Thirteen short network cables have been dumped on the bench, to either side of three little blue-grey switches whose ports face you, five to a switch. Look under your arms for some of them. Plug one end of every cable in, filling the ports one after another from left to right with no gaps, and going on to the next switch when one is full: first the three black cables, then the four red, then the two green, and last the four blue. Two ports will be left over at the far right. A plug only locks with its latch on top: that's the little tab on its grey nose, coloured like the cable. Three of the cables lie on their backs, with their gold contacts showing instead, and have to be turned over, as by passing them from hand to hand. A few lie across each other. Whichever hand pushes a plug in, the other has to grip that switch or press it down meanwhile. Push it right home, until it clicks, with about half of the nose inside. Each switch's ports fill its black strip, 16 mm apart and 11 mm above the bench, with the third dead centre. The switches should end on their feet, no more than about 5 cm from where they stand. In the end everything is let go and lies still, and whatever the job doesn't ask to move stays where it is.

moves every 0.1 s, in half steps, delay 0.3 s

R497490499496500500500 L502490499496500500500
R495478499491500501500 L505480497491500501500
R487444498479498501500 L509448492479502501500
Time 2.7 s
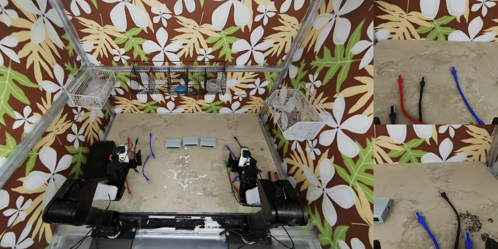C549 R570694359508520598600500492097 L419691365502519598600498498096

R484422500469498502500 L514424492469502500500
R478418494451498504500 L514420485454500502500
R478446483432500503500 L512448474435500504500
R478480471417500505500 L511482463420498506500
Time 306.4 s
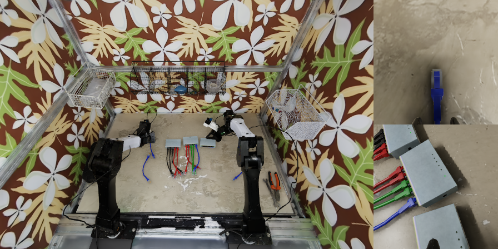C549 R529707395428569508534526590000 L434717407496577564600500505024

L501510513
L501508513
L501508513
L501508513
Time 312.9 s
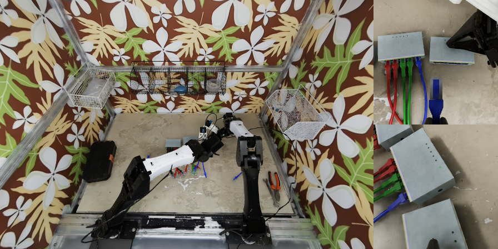C549 R530713395428569507534526590000 L520687364508574567600496492005

L499586514
L496584516
L495588519
L495582526499500505495
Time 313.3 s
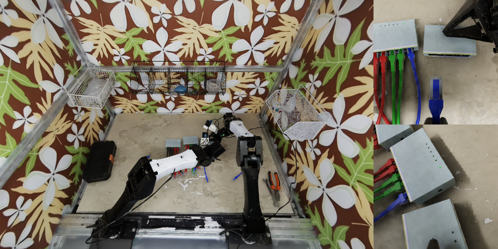C549 R530713395428569507534526590000 L522696364508574567600497491005

L497572525
L498562527497502507495
L500546523496504505495
L504530523495506503495
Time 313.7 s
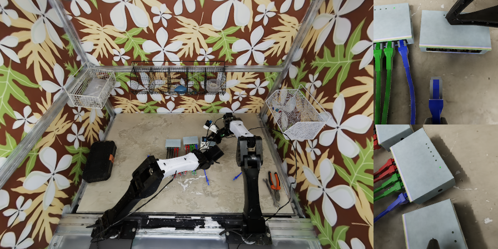C549 R530713395428569507534526590000 L523709367507574567600497493005

L507514515497506502495
L507506515494506501495
L506504510492506502495
L503506505491506505495
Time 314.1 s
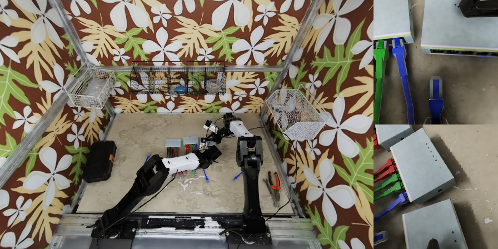C549 R530713395428569507534526590000 L522717372505575566600498494005

L496512500491506508495
L490516495492506510495
L490518492492506510495
L491518493492506510495
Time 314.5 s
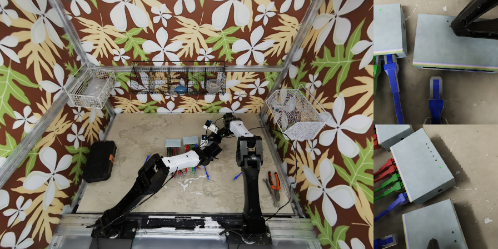C549 R530713395428569507534526590000 L524715375508575566600495494005

L490518495492506510495
L490516495493506509495
L490514495493506509495
L490514495493506509495
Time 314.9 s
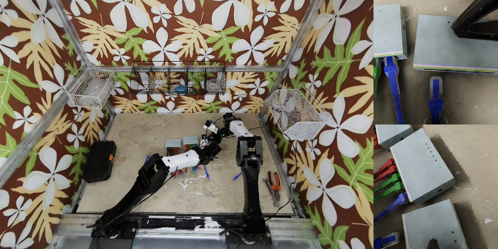C549 R530713395428569507534526590000 L524716376508575566600495494005

L491514493493506509495
L491514493493504509495
L491514493495504508495
L491514493495504508495
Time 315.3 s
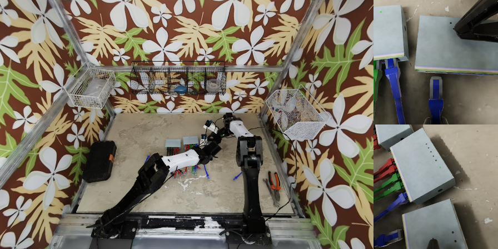C549 R530713395428569507534526590000 L523716376507575565600496493005

L490512495494504506495
L491512496494504506495
L491512496494504506495
L493512497494504506495
L496512493494504506495
L498512492494504506495
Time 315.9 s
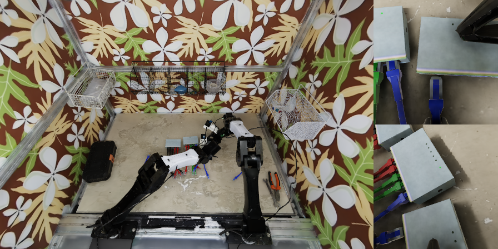C549 R530713395428569507534526590000 L523716377507576565600496493005

L498510492496504505495
L498508492496504505495
L498506492496504505495
L497506495
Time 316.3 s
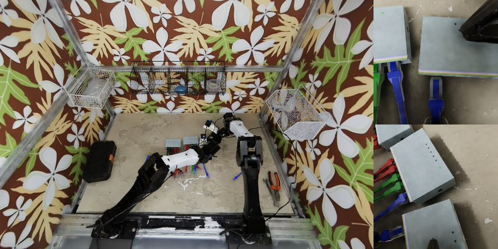C549 R530713395428569508534526590000 L522717377507576565600497493005

L498504497
hold
hold
hold
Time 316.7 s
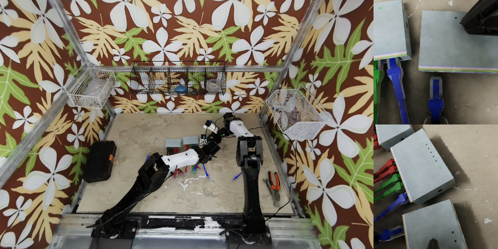C549 R530712395428569508534526590000 L522718377506577563600499492005

hold
hold
L501498502
L502500503
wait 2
L499500503
L499500503
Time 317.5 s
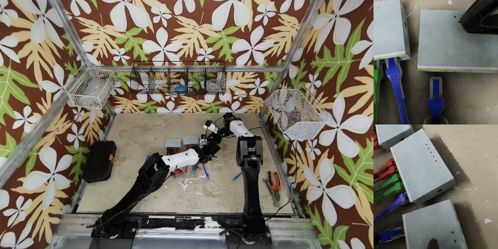C549 R530712395428569508534526590000 L522718377506577563600499491005

L500502504
L498502504
hold
hold
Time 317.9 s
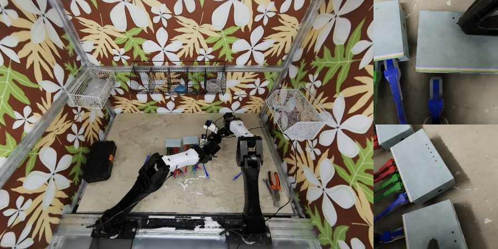C549 R530712395428569508534526590000 L522718377506577563600499491005

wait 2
R500512500
R501522502 L501500502
R502530499
R504536495495502496500 L499500503
R507538491492502495500
